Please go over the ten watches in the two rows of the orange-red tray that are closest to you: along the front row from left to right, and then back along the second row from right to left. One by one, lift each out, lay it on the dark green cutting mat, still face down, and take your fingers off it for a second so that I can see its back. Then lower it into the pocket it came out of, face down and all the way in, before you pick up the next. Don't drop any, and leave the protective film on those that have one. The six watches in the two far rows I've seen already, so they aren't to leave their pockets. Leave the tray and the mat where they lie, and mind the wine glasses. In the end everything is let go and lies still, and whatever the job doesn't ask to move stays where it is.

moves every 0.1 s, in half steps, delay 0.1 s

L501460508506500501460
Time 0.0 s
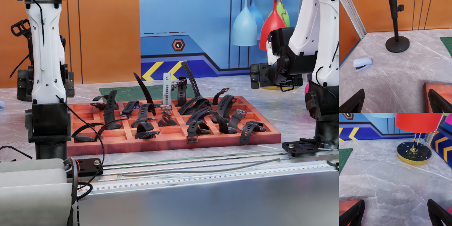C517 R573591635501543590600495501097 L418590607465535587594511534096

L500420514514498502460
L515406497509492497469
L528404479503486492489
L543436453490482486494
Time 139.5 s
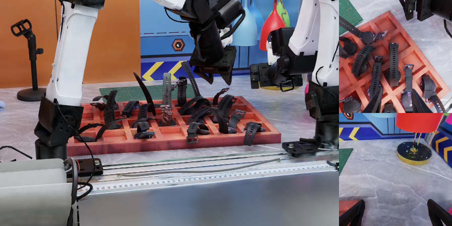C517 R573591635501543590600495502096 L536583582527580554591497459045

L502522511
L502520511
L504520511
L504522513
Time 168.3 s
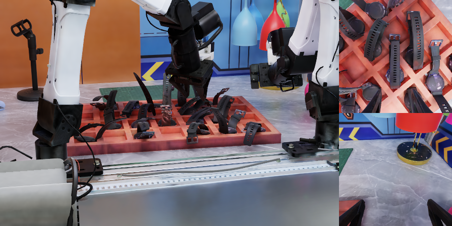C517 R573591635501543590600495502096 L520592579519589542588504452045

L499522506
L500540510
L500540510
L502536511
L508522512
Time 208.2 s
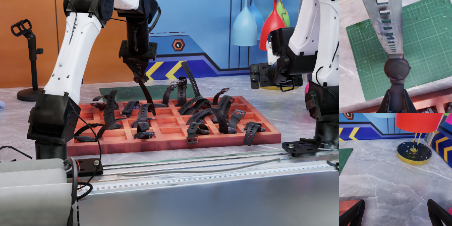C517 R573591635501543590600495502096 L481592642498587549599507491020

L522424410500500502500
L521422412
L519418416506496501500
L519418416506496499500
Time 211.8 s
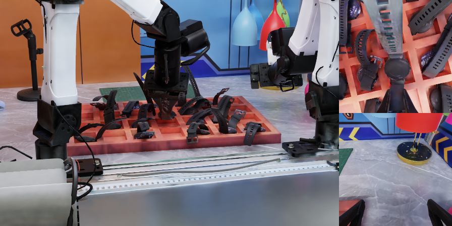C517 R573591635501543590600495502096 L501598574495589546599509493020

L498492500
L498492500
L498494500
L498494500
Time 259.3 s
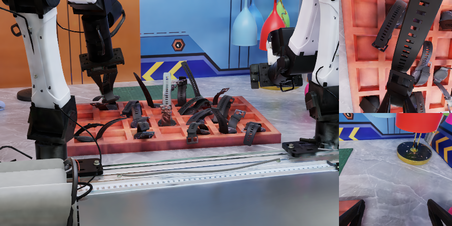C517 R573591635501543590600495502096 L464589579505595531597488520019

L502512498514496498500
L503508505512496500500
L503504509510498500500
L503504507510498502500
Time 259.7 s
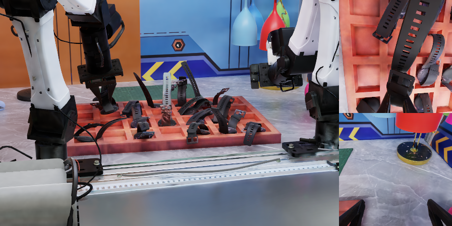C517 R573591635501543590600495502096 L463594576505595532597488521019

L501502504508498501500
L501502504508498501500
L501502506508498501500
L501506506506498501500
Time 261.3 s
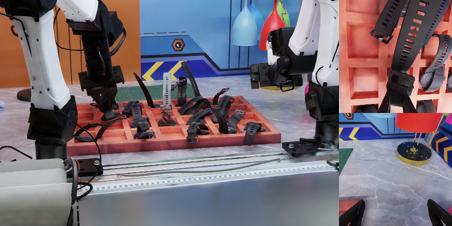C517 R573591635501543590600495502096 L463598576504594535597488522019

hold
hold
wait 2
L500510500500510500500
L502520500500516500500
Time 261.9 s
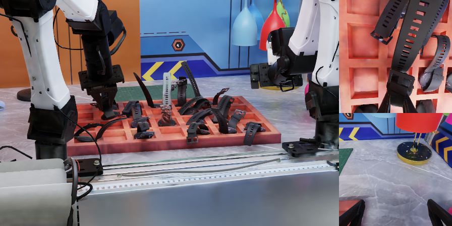C517 R573591635501543590600495502096 L463597576504593535597488521019

L502520498498518500500
L504522499498514500500
L504520501498510498500
L504526501498506498500
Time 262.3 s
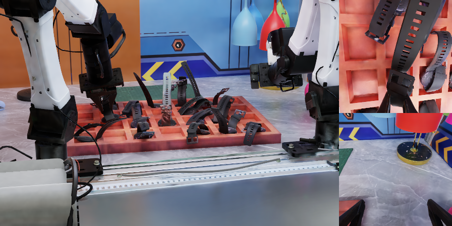C517 R573591635501543590600495502096 L464599576505593536598488516019

L504526499496506497500
L504526499496506499500
L506524499496506497500
L506522499498506498500
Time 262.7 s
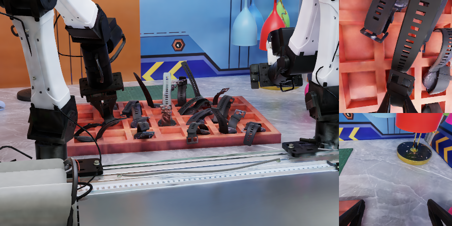C517 R573591635501543590600495502096 L464602576506593536598488515019

L506518499498506498500
L506512499496506499500
L506510501496506499500
L506508499496504499500
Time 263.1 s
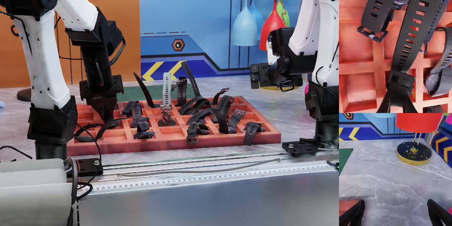C517 R573591635501543590600495502096 L464603576506593536598488514019

L506506501
L506504501
L504502501
hold
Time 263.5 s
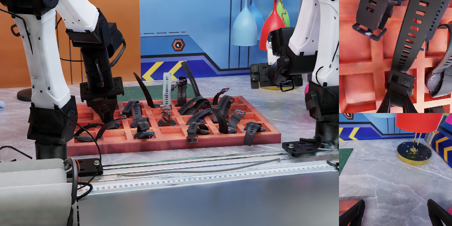C517 R573591635501543590600495502096 L464605575507594534598488514019

hold
hold
hold
L500498502500500500528
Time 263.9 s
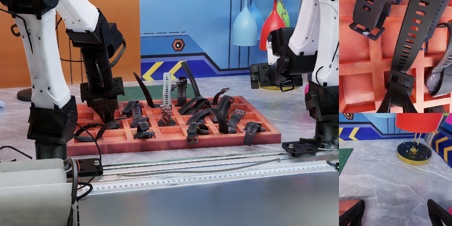C517 R573591635501543590600495502096 L465605575507594534598488513019

L500498502500500500528
L500498502500500500516
hold
hold
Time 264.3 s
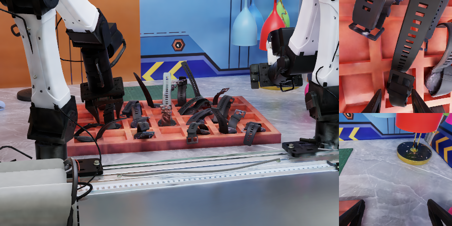C517 R573591635501543590600495502096 L465605576507594534598488513046

hold
L497460508506498499500
L494420513511498496500
L479384502511498498500
L462370485506498499500
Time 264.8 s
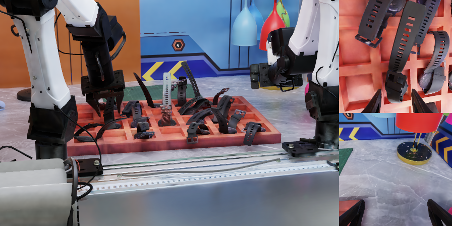C517 R573591635501543590600495502096 L465597578509592538598486512046

L438398461
L422430446487502506500
L435480440481504507500
L461508446481508505500
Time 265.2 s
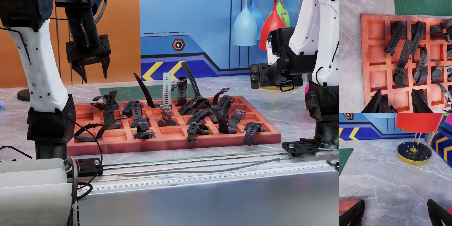C517 R573591635501543590600495502096 L456578578507589544598485515046

L484524454484510501500
L486522465488506500500
L487524469490502500500
L489522472490502500500
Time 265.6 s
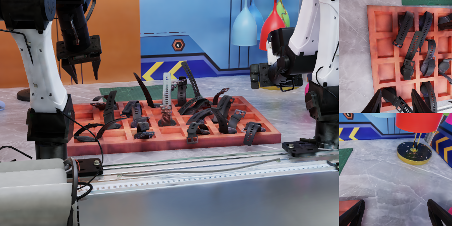C517 R573591635501543590600495502096 L452579574508592539598487512046

L490524478490500500526
L487522483492500501526
L488524486492500501514
L490522486492500499500
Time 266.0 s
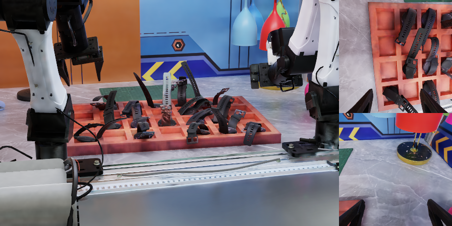C517 R573591635501543590600495502096 L451580573507592538598487512072

L494522487492500499500
L497520485494500499500
L498518486494500499500
L497518485494498499500
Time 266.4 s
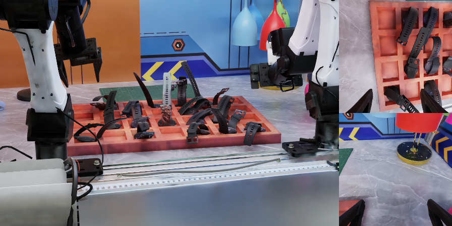C517 R573591635501543590600495502096 L450580573508593537599487512072

L498516487
L498512489
L499506494
hold
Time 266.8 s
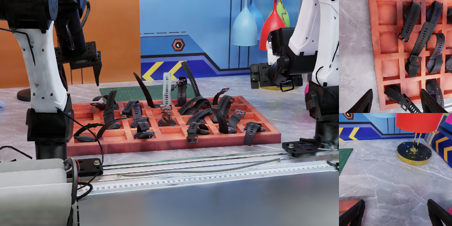C517 R573591635501543590600495502096 L450582572508593535598487512072

hold
hold
hold
hold
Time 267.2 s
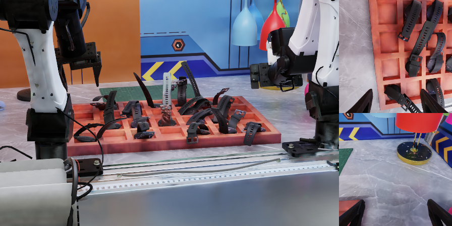C517 R573591635501543590600495502096 L450583572508594535598487512072

hold
hold
hold
hold
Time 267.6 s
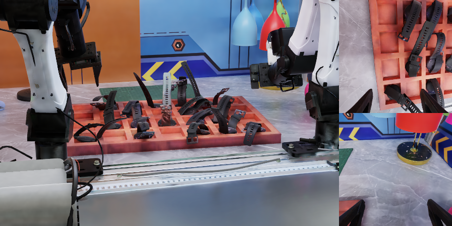C517 R573591635501543590600495502096 L450583572508593535598487512072

hold
hold
hold
hold
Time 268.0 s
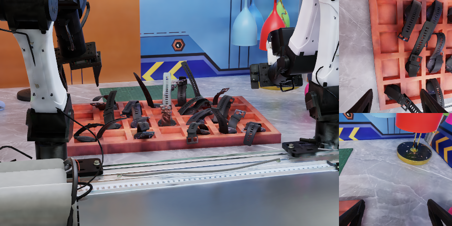C517 R573591635501543590600495502096 L450583572508593535598487512072

hold
hold
hold
hold
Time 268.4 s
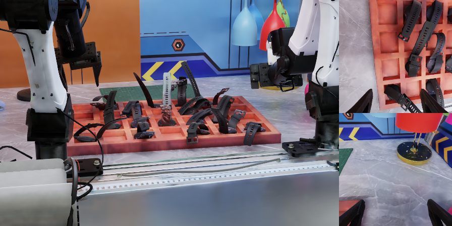C517 R573591635501543590600495502096 L450583572508593535598487513072

done
